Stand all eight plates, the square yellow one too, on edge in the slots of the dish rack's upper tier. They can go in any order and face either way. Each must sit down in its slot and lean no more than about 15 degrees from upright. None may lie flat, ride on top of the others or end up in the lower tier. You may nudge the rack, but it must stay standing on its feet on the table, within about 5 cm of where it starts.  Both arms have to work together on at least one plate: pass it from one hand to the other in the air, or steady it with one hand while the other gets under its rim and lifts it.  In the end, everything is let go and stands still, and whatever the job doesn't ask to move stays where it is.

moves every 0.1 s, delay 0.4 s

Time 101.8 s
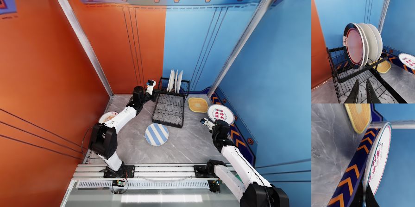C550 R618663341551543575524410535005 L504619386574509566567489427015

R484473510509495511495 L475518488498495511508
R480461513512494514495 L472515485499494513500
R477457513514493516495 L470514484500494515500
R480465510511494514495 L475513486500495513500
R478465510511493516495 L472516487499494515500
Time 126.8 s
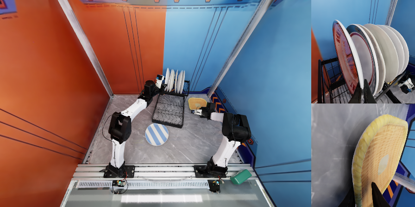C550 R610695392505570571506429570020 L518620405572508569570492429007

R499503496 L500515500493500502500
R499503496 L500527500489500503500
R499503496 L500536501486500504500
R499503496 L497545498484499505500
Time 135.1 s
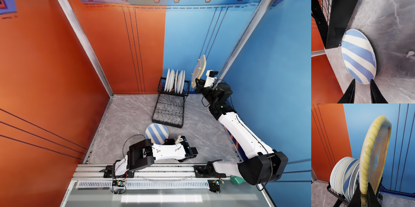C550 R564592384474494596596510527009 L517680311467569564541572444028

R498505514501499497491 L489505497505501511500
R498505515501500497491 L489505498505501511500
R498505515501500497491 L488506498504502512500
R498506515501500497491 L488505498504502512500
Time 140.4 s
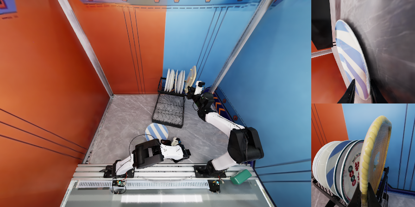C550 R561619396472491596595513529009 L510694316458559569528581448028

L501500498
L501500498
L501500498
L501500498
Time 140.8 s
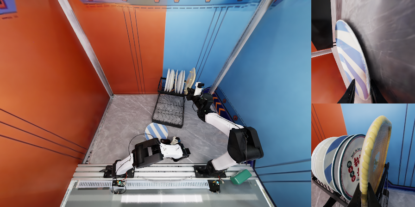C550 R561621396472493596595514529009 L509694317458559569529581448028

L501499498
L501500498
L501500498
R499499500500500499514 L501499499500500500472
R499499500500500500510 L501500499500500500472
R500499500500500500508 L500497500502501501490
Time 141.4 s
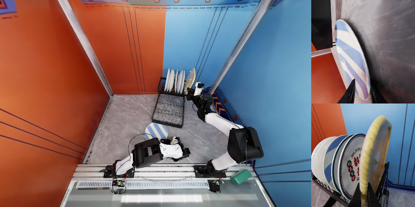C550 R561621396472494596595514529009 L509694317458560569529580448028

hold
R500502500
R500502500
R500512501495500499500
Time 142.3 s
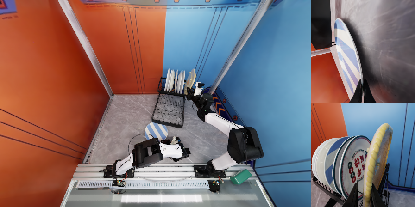C550 R561621396472492596595514529020 L509694317458560568530580448005

R512507463497500500500 L494498489
R515493460501501501500 L493498486
R516491463503501501500 L493499486
R517491465504502501500 L489489491499498501497
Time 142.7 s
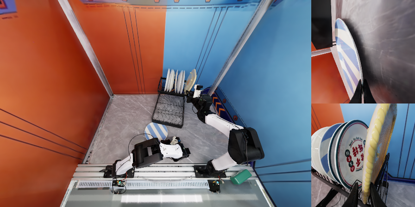C550 R561629393471502596595515528020 L509693317458559569530580449004

R518493465503502500500 L486477495501498502497
R517494468503502500500 L484471498502498503497
R513498480 L481462501505499505497
R509507493 L480460503507499506498
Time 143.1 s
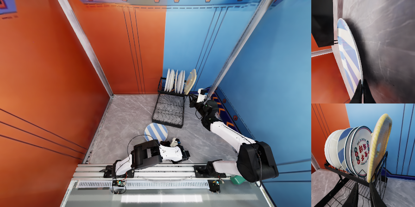C550 R563624380470498595594515530020 L508693314459558570529581449004

R506516502495501500500 L480460505508500507498
R506519503494501500500 L484465506508501507498
R506519503494502500500 L486464508510502507498
R507518504495502499500 L488464509511503507498
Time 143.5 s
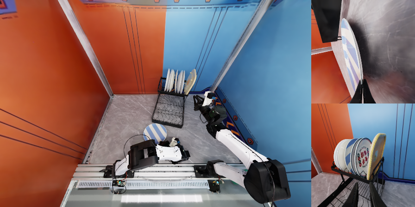C550 R567617370470490595594513531020 L506687312459560569531580449003

R506517503495502499500 L489465510511503507498
R504512503496501500500 L490465511511504507498
R501507501 L492466512512504506498
R500502501 L493466512512504506498
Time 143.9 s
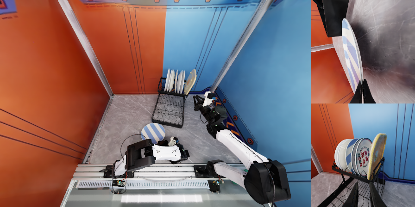C550 R567618370470491595594513531019 L503682311456559567531580449003

L493467512512504506498
L494467511511504506498
L495468511511504505498
L496470511510504505498
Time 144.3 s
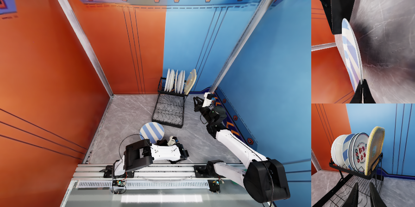C550 R568622370471495595594514530019 L501679312454557568530582451003

L498472511510505504498
L499474511510505504498
L499475511510505504498
L499475511509505504498
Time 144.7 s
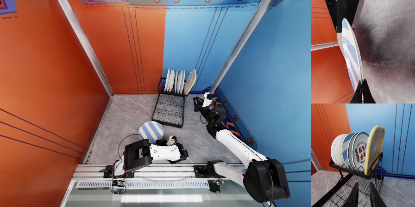C550 R568622370471495596594514530019 L500677312453556569529583452003

L499476510509505504498
L500478509509504504498
L501482508508504504498
L501488507506503503498
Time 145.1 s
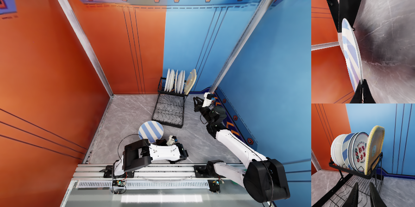C550 R568622370471495596594514530019 L499676312453555569528584453003

L500494505504502502498
L501498503
hold
hold
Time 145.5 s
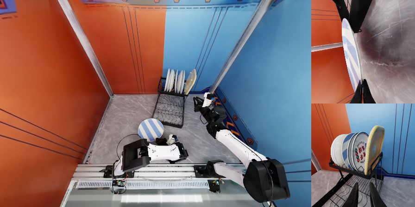C550 R568622370471495596594515530019 L499671313454550573525587457003

L501502499
L500502499
L500502499
L500502500
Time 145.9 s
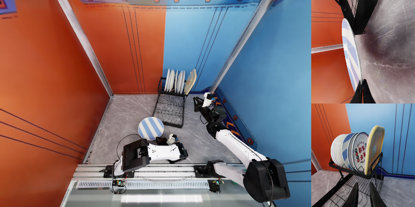C550 R568622370471495596594515530019 L499670314454547576523588459003

L500502500
L500502499
L501502499
L500502499
L500490511500500492498
L500477523501500484498
L498465531502500477498
L496459535503500474498
L497461533503501475498
L501466532503502476498
L504468533502503475498
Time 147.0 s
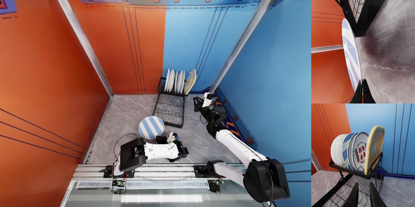C550 R568622370471495596594515530019 L500666317458551575532586459003

L505467534502503473498
L506462537503505471498
L507458539505506470498
L508452543507508469498
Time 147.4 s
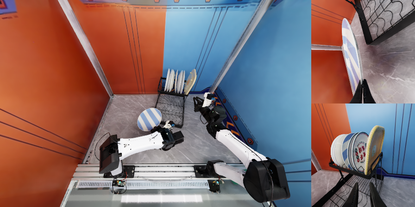C550 R568622370471495596594515530019 L495651328470557577553577464003

L509448547510510468498
L511442549514512468498
L514434550518514467498
L518427548522516467498
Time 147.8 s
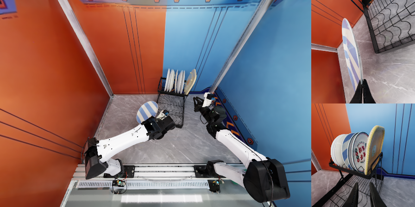C550 R568622370471495596594515530019 L489640337481561577569563466003

L524437536520515472498
L525430536523515471498
L528437527521514476498
L524427531525514472498
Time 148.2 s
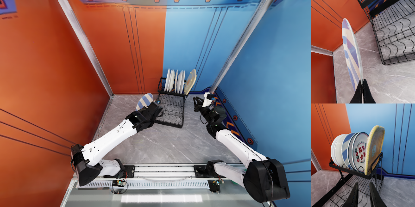C550 R568622370471495596594515530019 L483631349494561579581550468003

L523429526525512475498
L524432521524512477498
L522423523527513475498
L522427521525512477498
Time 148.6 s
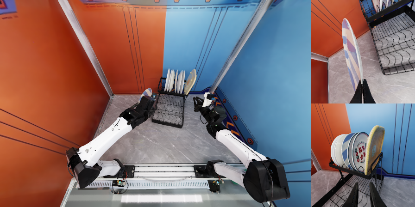C550 R568622370471495596594515530019 L482626356505558581585541466003

L520431519524511479498
L521423520527512475498
L523425518527512476498
L522426516526511478498
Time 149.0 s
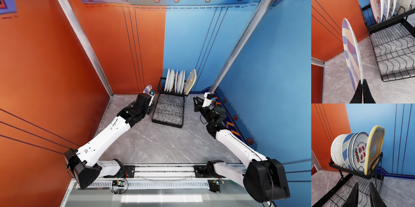C550 R568622370471495596594515530019 L482623359512554584587534466003

L521431512525510481498
L521423516527512476498
L520424515527512477498
L519426514526511478498
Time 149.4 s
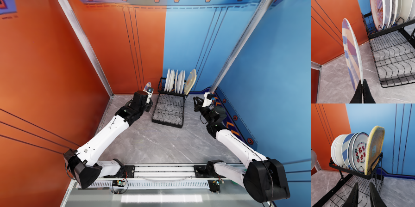C550 R568622370471495596594514530019 L482620363517550585589529466003

L520430510525510482498
L522424512527513476498
L521425512527513477498
L520426511527512479498
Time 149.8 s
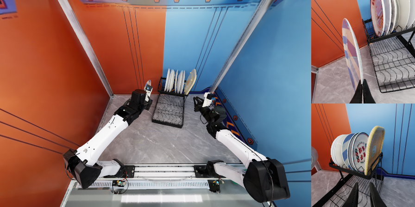C550 R568622370471495596594514530019 L482617365521546587591525465003

L521421513529513476498
L521425511528513478498
L519428510527512480498
L521425511528515477498
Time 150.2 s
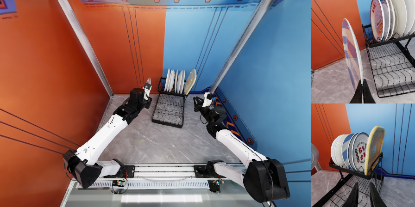C550 R568622370471495596594514530019 L482614366525542587592519465003

L521430509527515479498
L523424511528517474498
L524430509527516478498
L527428511528519475498
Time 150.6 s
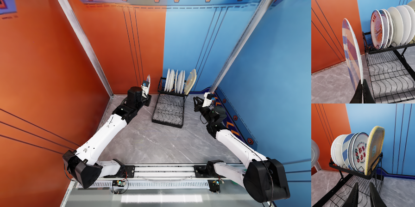C550 R568622370471495596594514530019 L483610368529535589593512465003

L529426512528521473498
L527428509528519476498
L530424513528522475498
L527424506528519480498
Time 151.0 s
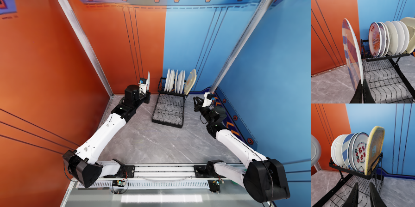C550 R568622370471495596594514530019 L484606371536527589593502463003

L523424502529517483498
L517423494530514487498
L514421491530513488498
L513422492530512489498
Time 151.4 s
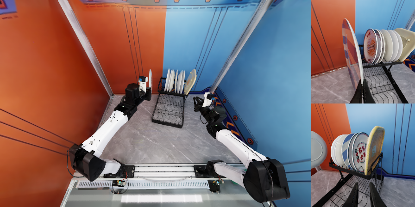C550 R568622370471495596594514530019 L488605377544521587590488457003

L512424492529512490498
L512427492529511490498
L518429502528514485498
L524439516524515486498
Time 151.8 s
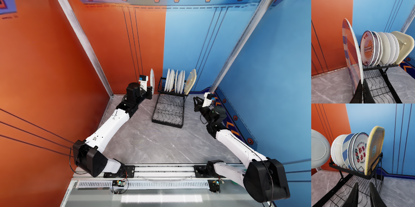C550 R568622370471495596594514530019 L490605379548519586588483455003

L528449529520514487498
L523461525517511490498
L522472524514509493498
L520475521514507495498
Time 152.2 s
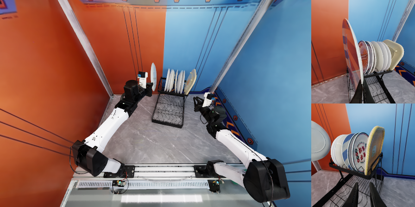C550 R568622370471495596594514530019 L492595380554507584583483447003

L519472521514506496498
L516475517514504497498
L514478513513504498498
L513481509512503498498
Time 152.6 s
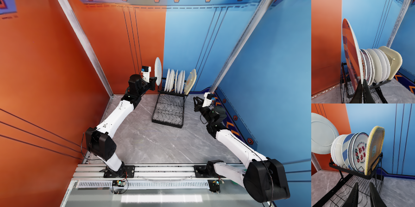C550 R568622370471495596594514530019 L498593391561502580578481441003

L513482507512503499498
L512483505512504499498
L512482504512504498498
L512481503512504498498
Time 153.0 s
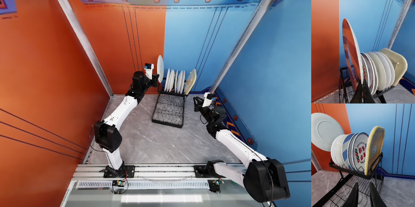C550 R568622370471495596594514530019 L502593398562501579578482440003

L512480502512504498498
L512479502513504498498
L512479500513504498498
L511478498513504497498
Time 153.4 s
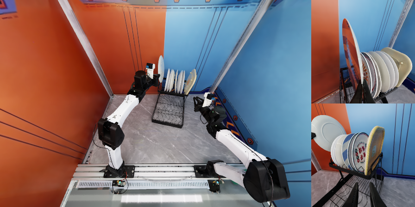C550 R568622370471495596594514530019 L503595402562502579578483440003

L510477496512504497498
L510476495512504497498
L510475495513504497498
L510476495513504497498
